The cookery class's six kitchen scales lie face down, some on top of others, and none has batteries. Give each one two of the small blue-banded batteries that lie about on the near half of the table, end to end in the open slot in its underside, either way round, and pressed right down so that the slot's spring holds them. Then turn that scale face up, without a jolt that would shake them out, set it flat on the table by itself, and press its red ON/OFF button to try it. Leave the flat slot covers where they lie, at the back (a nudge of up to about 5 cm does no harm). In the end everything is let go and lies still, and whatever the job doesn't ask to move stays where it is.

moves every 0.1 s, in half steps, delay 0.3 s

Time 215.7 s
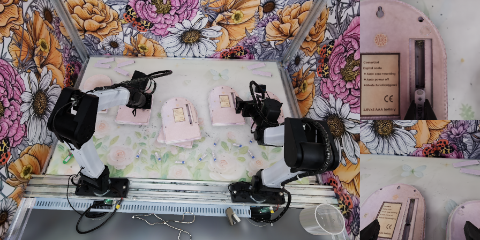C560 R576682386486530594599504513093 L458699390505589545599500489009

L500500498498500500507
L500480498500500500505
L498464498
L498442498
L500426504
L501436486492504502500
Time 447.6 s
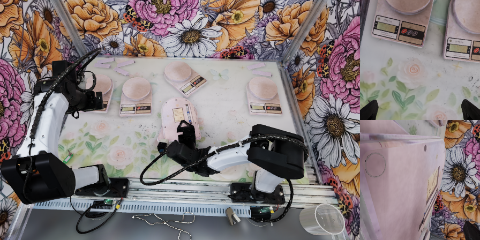C560 R505689348488539591492408538092 L412663362494591540599500515093

R500498498500500500460
R500494496500500502460
R500492494500500502460
R500484494500500502460
R502478494498500502473
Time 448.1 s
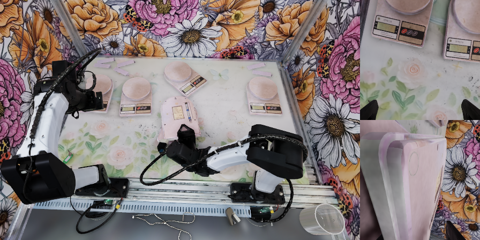C560 R505689348488539591491408538048 L412663362494591540599500515093

R502472496494498498474
R502466496492496494476
R500454500490494493477
R500442504489494491479
R498424508490494493480
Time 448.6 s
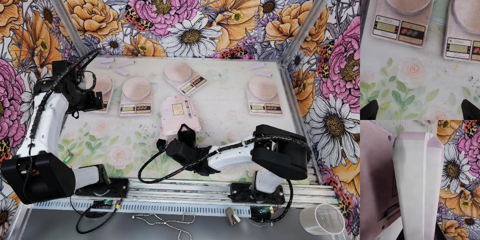C560 R505683350489534593496406534022 L412663362494591540599500515093

R495400514494494496480
R495382514
R495372512
R513390515506504508490
R535414518511508509490
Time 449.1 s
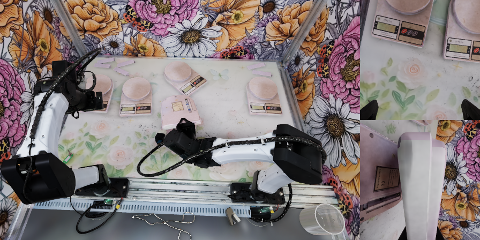C560 R504672352490540591489409539020 L412663362494591540599500515093

R564446526512512507490
R580462532512512507490
R586472535515512509490
R551464525515506513490
R542458526517504519490
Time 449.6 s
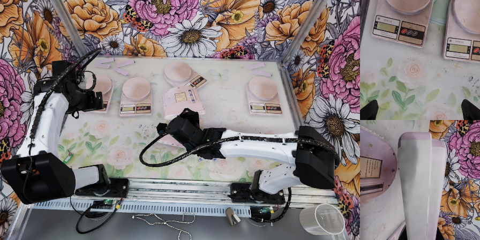C560 R512663355494540592488409539020 L412663362494591540599500515093

R542458530519504523490
R558464535519504523490
R544458530519506521490
R538458528519504521490
R536458530521500521490
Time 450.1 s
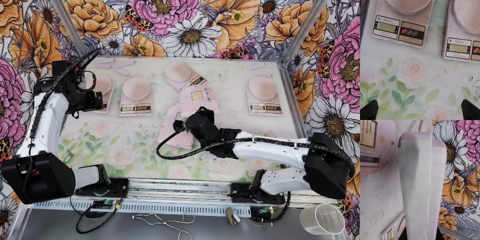C560 R525667360501539592488409539020 L412663362494591540599500515093

R552466535523502523490
R540458532523502521490
R532458532525500521490
R528456534527498522490
R542462540529500522490
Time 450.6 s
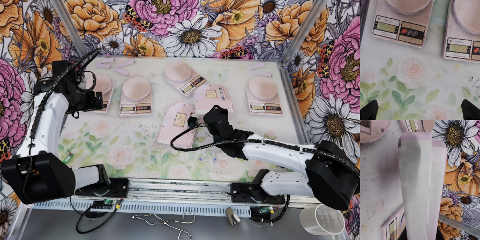C560 R540672365508538592490408539020 L412663362494591540599500515093

R532454532527500521490
R516456531527496519490
R504460532527490519490
R496458528527498547490
R491454521528508571490
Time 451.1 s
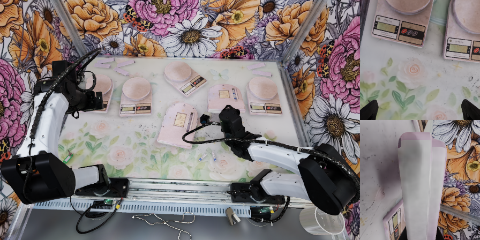C560 R553677369513536592493407537020 L412663362494591540599500515093

R479440517532520608490
R475436517534528638490
R477438517533536658490
R479442515534542672490
R481440515534546678490
